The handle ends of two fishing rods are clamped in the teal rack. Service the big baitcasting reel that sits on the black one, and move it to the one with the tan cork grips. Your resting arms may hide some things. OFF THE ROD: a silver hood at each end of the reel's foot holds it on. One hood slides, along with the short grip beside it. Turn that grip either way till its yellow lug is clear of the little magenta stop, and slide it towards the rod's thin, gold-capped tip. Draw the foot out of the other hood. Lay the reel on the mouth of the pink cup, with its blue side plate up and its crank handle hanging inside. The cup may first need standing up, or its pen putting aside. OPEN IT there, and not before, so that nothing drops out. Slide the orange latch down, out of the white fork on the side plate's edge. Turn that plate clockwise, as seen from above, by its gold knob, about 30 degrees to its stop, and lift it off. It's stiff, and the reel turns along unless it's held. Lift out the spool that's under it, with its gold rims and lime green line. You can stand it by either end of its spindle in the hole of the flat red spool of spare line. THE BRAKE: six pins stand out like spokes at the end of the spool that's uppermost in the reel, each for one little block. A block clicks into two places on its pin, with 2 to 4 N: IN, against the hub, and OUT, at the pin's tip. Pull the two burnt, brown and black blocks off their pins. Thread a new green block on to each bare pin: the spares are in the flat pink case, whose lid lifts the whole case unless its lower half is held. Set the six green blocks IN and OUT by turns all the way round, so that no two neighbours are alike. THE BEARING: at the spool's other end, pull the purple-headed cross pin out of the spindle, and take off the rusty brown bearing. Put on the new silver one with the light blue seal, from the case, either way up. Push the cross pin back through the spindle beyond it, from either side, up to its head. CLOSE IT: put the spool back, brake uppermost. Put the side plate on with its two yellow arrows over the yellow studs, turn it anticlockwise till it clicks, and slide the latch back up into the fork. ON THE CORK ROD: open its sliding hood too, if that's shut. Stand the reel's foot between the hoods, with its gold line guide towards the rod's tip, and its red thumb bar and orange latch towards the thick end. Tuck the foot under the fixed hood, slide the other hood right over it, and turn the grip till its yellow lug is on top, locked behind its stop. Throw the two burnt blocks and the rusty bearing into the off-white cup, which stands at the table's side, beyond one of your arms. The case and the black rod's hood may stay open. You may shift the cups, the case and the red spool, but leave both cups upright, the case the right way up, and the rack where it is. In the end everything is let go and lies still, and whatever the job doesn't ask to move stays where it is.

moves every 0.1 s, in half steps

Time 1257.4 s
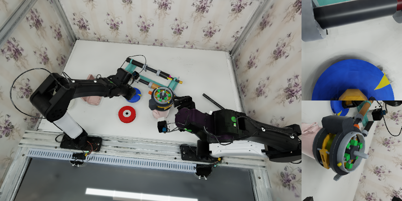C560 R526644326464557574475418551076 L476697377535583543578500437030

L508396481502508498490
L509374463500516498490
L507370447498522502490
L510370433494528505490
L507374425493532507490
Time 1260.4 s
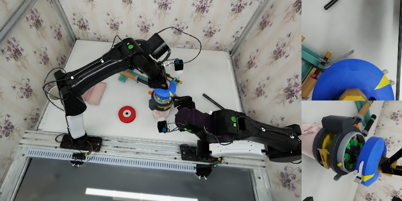C560 R526644326464557574475418551076 L518643351556583501506497400030

L498494498
hold
L500504500
L500504500
L500504500
hold
L500504500
hold
hold
L498504502
L498504502
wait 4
L496506500498502502490
L492510499496502504490
L492512497496504504490
L491518495494504505490
L491522495496504504490
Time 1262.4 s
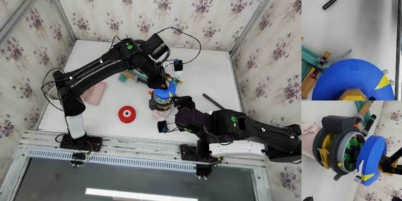C560 R526644326464557574475418551076 L517644350556583500505497400030

L491518495
L496512498
L500504502
L500496502501502494490
L500494502503502492490
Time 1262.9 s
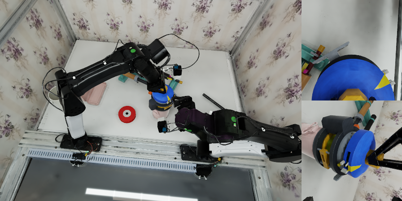C560 R526644326464557574475418551076 L517650350552585497505494400030

L500492502503502492490
L500492502503502492490
L500496502503502494490
L500500502
L498500502
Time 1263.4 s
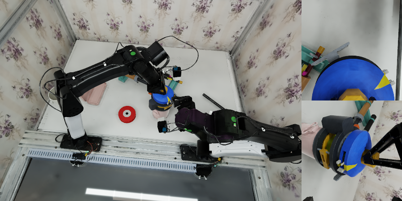C560 R526644326464557574475418551076 L517653350553584498505495400030

L498498502
L498498502
L498498502
L498504502
L500510502
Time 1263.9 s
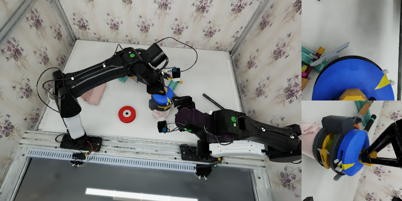C560 R526644326464557574475418551076 L517654350555584499504496400030

L500510502
L500508502
L500508502
L498508502
L498508502
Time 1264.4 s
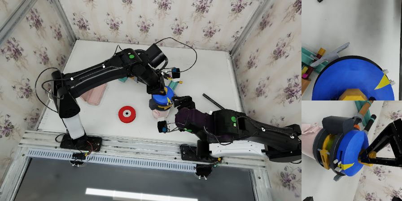C560 R526644326464557574475418551076 L517654350556583499504497400030

L498506500
L498506500
L498506498
L498506498
L498506498
L498506498
L498506498
L498506498
L498506498
L498506498
L498504498
L498504498
L498504498
L498504498
L498504498
L498504498
L498504498
L498504498
L498504498
L498504498
R480510502506498503500 L498504498
R460518502511496505500 L498504498
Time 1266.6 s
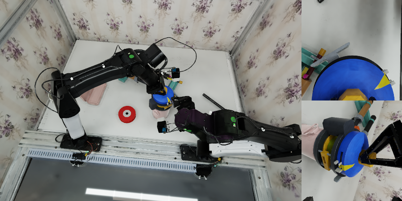C560 R525645325463557574474418551076 L517654350556583499504497400030

R440530504517496508500 L498504498
R427530509523496512500 L498504498
R419530512528498515500 L498504498
R415528512530498519500 L498504498
R413524510532500523500 L498504498
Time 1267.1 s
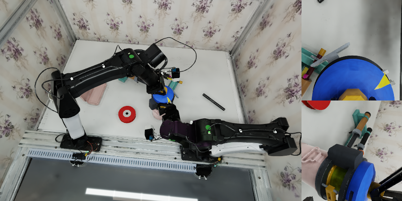C560 R511657325459548577472412540076 L517654350556583499504497400030

R415522510533500527500 L498504498
R423518511535502529500 L498504498
R431512513533504531500 L498504498
R441506514533506533500 L498504498
R449496515531508535500 L498504498
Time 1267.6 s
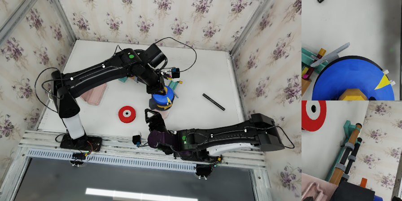C560 R498669327455531584476405522076 L517654350556583499504497400030

R464492518529510535500 L498504498
R476486520529510535500 L498504498
R488480519525510534500 L498504498
R498476520523512532500 L498504498
R506470520521512532500 L498504498
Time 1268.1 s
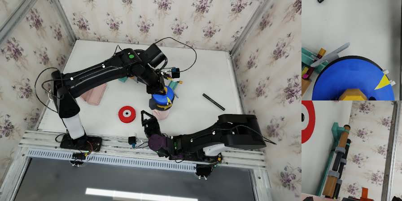C560 R494674329455514588486401508076 L517654350556583499504497400030

R512472521519512530500 L498504498
R520474520515514527500 L498504498
R520472520512512525500 L498504498
R526472524508516521500 L498504498
R535478531506522516500 L498504498
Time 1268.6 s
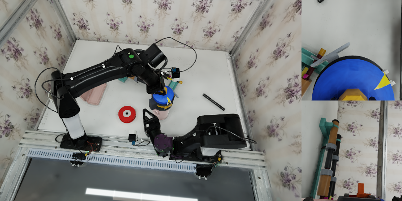C560 R495673332459502591496400501076 L517654350556583499504497400030

R537482531503522512500 L498504498
R535490529503522506500 L498504498
R528496521502516504500 L498504498
R522498516502512502500 L498504498
R517500510500508500500 L498504498
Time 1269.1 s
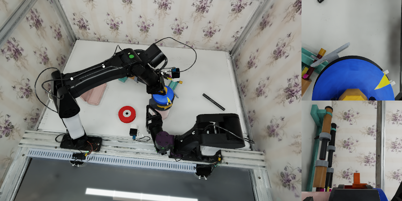C560 R499671335467500594499400500076 L517654350556583499504497400030

R515500509500508500500 L498504498
R513500507500506500500 L498504498
R513500507 L498504498
R511500507 L498504498
R511500505 L498504498
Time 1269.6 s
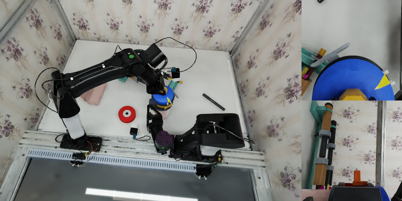C560 R500671336469500595499400499076 L517654350556583499504497400030

R506498503 L498504498
R504498502 L498504498
L498504498
L498504498
L498504498
L498504498
R501496508500502502500 L498504498
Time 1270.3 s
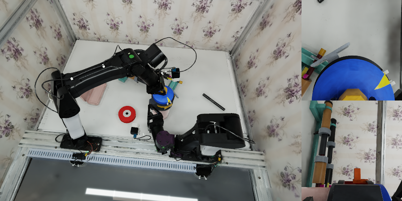C560 R501671336470500595499400499076 L517654350556583499504497400030

R504494518 L498504498
R504494526500504502500 L498504498
R500492526498502502500 L498504498
R496494522498500500500 L498504498
R492492521498498500500 L498504498
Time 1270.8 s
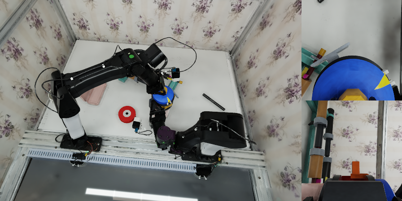C560 R504670342476500597500400500076 L517654350556583499504497400030

R485496513 L498504498
R482498506 L498504498
R486500501 L498504498
R486500501 L500504498
R488498501 L498504498
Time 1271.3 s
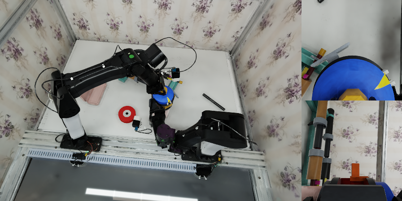C560 R504670343476500597499400500076 L517654350556583499504497400030

R488498501 L498504498
R490498499 L500504498
R492498499
R494500499 L498504498
R496500498
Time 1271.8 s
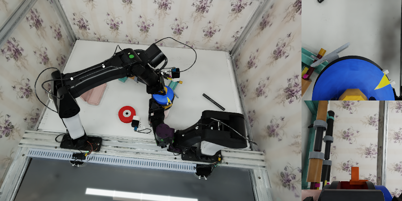C560 R503670343474501597499400501076 L517654350556583499504497400030

L498504498
L500504498
L500504498
R496502496500500500492
R493502495500500500492
R494502497500500500484 L500504498
R496504496500500500488 L498504498
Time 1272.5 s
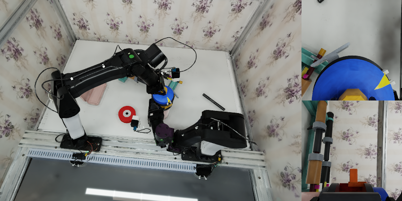C560 R502670343474501597500400501061 L517654350556583499503497400030

R498506496500500498493 L498504498
R498504496
R498504496
R498502496 L500504498
R500502496500500500487
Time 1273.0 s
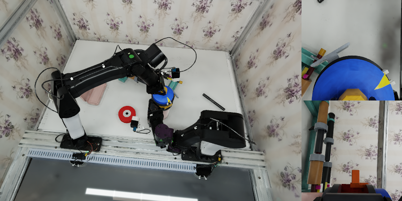C560 R502670343474501596499400501057 L517654350556583499503497400030

R502500498500500502487
R502502498500500500489
R502502498500500500489 L498504500
R502502500500500500489 L498504500
hold
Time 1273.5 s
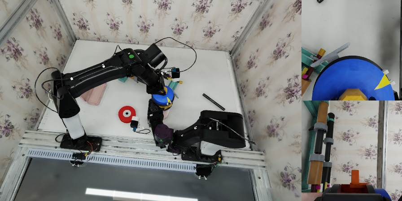C560 R502670343474501596500400501056 L517654350557582499503496400030

L500504500
L498504500
L498504500
L498504500
L498504500
L498504500
L498504500
L498504500
L498504500
L500504498498486502490
L500504496498472502490
L500504498498460502490
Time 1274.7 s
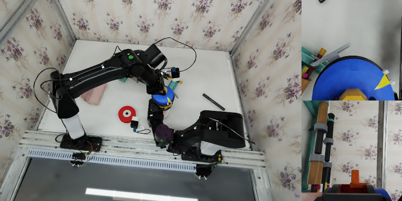C560 R502670343473500596500400500056 L517654350557582502508497400030

L498504502498450502490
L498504504496446502490
L496504504494442501490
L498502504494446501490
L496502504494448501490
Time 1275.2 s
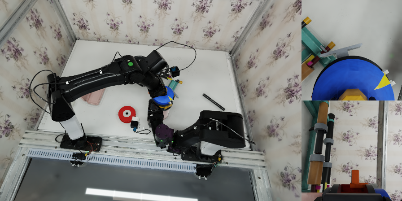C560 R502670342473500596500400500056 L517654350554583517533498406030

L496502504496454500490
L496504502496456498490
L496504502496458498490
L496502502496458498490
L498504502496468498490
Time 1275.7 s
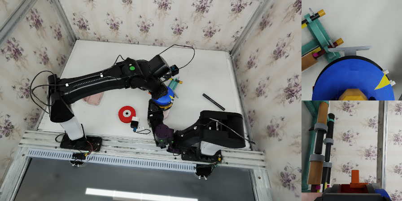C560 R502670342473501596499400500056 L517654350549583528552498415030

L498502502496476498490
L498502500496484498490
L498502500496488498490
L498502500496490500490
L500502500496490500490
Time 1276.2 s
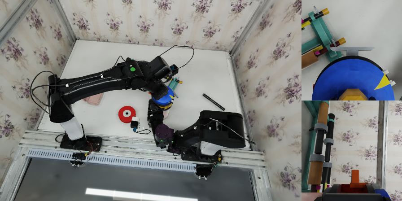C560 R502670342473501596499400500056 L516654350548583530556498417030

L498502500496486500490
L498502500496486500490
L500502498496488500490
L500502498496490500490
L500502498496492498490
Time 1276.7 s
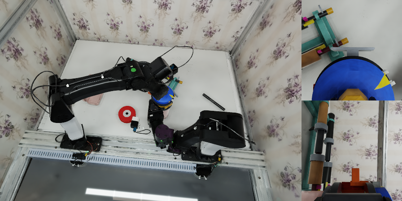C560 R502670342474501596500400501056 L516654351546582532560498420030

L502502498496494498490
L502502496496496498490
L500502496496496498490
L500502496496496500490
L500502496
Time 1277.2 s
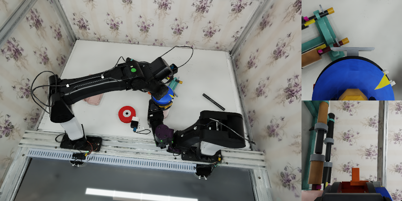C560 R502670342474501596500400501056 L516654351546582533560498420030

L502502496
L502500496
L502500496
L500498500
L498496504
L498496504496498498514
